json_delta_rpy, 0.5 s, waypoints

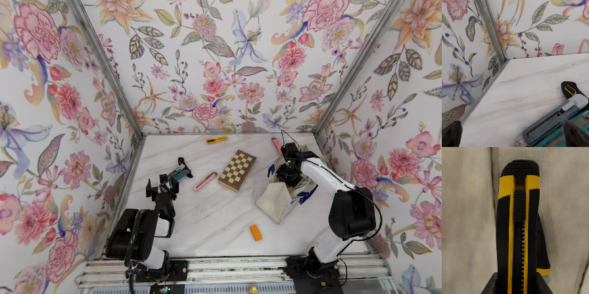R 350 -244 91, 16 -1 -99, -73 -68 -12, 33. L 351 348 121, 93 35 -10, 32 -92 -24, 96. Camera -89 79 899, 63 -2 -77, -2 -100 1

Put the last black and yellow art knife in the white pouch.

{"right": {"position": {"x": -6.1, "y": -0.1, "z": -1.8}, "rotation": {"roll": 0.1, "pitch": 1.7, "yaw": -0.1}, "grip": 0.15}, "left": {"position": {"x": 0.1, "y": 0.1, "z": 0.2}}}
